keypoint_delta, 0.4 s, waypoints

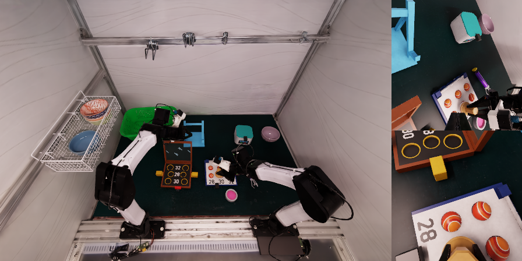R 122 805 389, -65 72 24, 32 -2 95, 22. L -36 632 510, 75 57 33, 66 -62 -42, 0. Camera 874, -1 76 65, 100 1 0

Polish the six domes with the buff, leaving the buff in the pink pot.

R539507492515505533505505491 L500500500500500500500500500
